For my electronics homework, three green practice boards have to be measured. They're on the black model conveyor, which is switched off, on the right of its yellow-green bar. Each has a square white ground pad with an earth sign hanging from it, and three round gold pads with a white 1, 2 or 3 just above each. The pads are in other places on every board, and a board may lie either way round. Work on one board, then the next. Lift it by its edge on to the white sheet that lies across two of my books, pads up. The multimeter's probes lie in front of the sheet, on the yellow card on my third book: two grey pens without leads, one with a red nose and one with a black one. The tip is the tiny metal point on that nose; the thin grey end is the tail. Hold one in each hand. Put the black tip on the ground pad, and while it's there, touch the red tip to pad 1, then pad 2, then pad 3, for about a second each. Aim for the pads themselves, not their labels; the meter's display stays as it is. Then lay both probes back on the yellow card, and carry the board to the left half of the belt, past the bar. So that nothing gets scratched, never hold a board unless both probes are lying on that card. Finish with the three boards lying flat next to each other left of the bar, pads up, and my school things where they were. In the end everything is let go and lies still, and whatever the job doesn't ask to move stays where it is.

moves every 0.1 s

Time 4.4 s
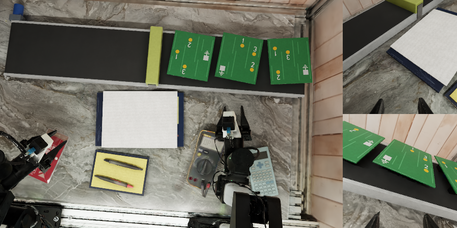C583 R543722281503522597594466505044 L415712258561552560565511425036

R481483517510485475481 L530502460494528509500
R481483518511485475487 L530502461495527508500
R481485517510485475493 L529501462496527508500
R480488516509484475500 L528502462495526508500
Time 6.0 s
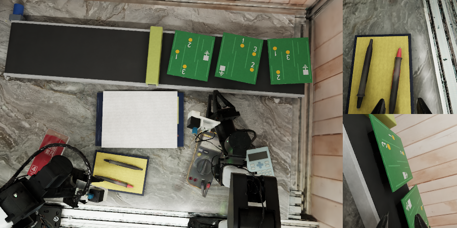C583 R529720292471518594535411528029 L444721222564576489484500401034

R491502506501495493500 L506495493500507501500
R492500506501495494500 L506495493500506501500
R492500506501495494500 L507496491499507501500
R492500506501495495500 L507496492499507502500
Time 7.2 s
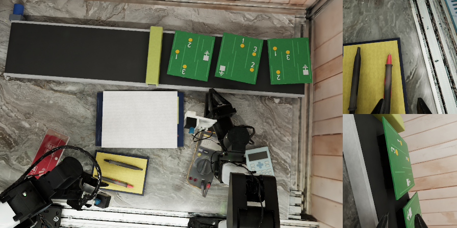C583 R526721294467520592523407529029 L447721218560578482474498404034

R497499503 L501496498
L501498498
L500499498
L501498498
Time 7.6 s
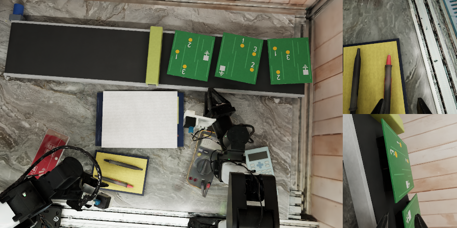C583 R525721294466520592523407529029 L447720218559578481473498404034

L501498499
L501498499
hold
hold
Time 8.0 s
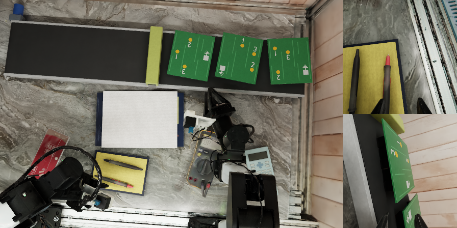C583 R525721294466520592523407529029 L447720218560578481472497404034

hold
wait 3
R499502503502499496500
R497503506503498491500
R495505511506497485500
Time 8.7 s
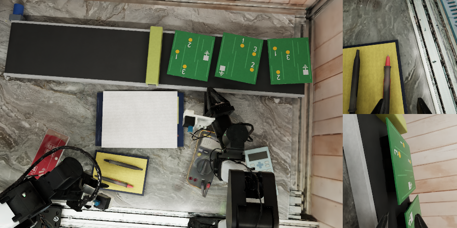C583 R524722295466521591519406529029 L447720218560578481472498404034

R494504514508497480500
R495505516508497479500
R496504517509498480500
R498502520507500485500
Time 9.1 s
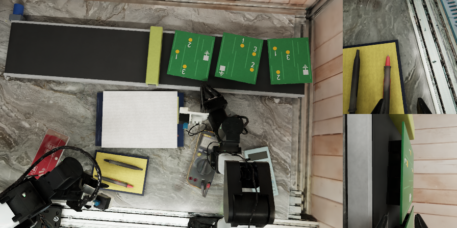C583 R521724300463521591500403523029 L447720218560578481472498404034

R498503522505501490500
R498501521503502494500
R498503520501503497500
R500504514500503498500
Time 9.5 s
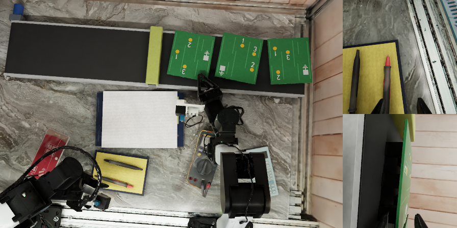C583 R519724307463520591494402519029 L447720218560578481472498404034

R502505510499503499500
R504504505499503499500
R504503502499503499500
R504500501499503499494
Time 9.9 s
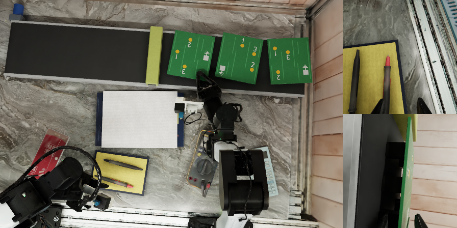C583 R518725309464520591494402520027 L447720218560578481472498404034

R504499501500503499494
R504494502500503499488
R503488504500502499488
R502482504501502499489
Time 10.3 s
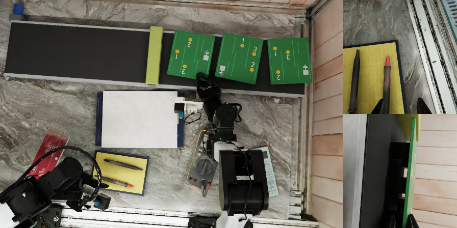C583 R518726309464522591494402521014 L447720218560578481472498404034

R500475505501502500492
R499463502502502500493
R499452501502503500495
R499449493500503500495
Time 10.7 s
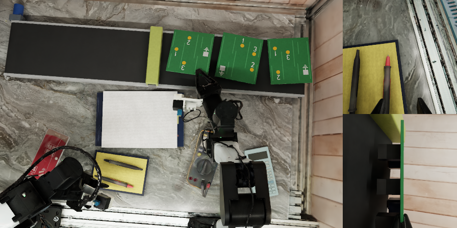C583 R517717309464521591493402520003 L447720218560578481472498404034

R498448487
R492449480502501500500
R485456473
R486473474502500500504
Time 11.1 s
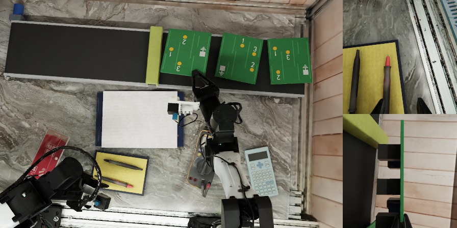C583 R512703304462522590492402520003 L447720218560578481472498404034

R483487471
R483490471501501501500
R479488467503501501500
R486482476505501502500
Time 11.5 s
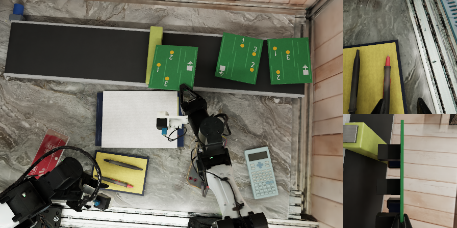C583 R503706294459527587489404525003 L447720218560578481472498404034

R487479478506502502500
R486479476506502503500
R480481469506502503500
R485482476506502503500
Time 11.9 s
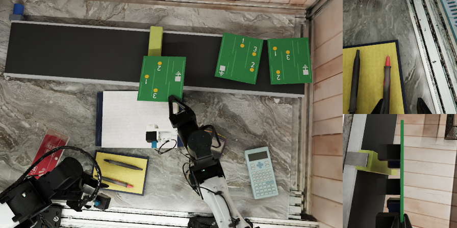C583 R495704285455527585488404524003 L447720218560578481472498404034

R487482478506503503500
R488483478506504503500
R483484471506503503500
R488483477506502504500
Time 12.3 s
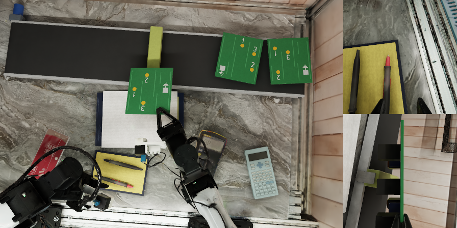C583 R487704276452527584486404523003 L447720218560578481472498404034

R490482479505503504500
R489483478505504505500
R483484472505504505500
R488485479505503505500
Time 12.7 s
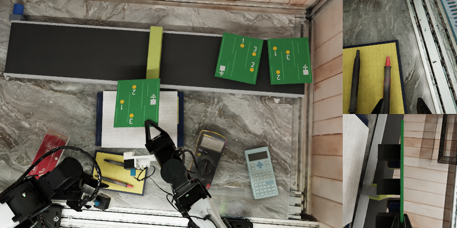C583 R478704268449527582484404522003 L447720218560578481472498404034

R491490483503505504500
R489493484501505503500
R493492488502506503500
R494501494498505502500
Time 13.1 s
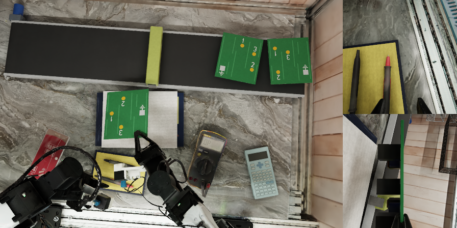C583 R472706261448529580482404523003 L447720218560578481472498404034

R500507504496507501500
R502506507496507501500
R500504509496506501500
R498497511498505502500
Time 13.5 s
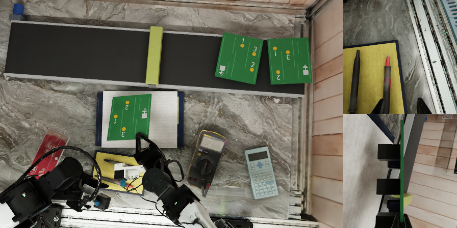C583 R472713260452539579477408531003 L447720218560578481472498404034

R496495512499505503500
R497496512499504502500
R499494510500504503500
R499491510501504503500
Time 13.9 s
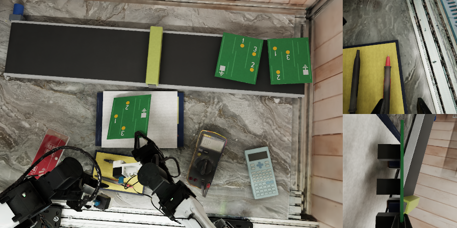C583 R471717261454545576474411537003 L447720218560578481472498404034

R499490510501504504500
R498491511501504504500
R499494510500504503500
R500496509500503503500
